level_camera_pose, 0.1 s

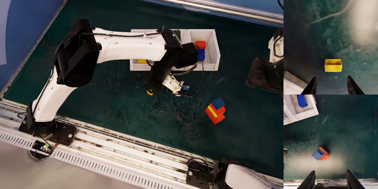R 314 451 258, 10 94 33, 96 0 -30, 49. L 42 649 356, -15 99 8, -44 0 -90, 49. Camera 699, -1 90 44, 100 1 0
R578613314510594533596500470049 L510662339485599508456500410049

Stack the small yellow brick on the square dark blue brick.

L511667339487599508456501410050
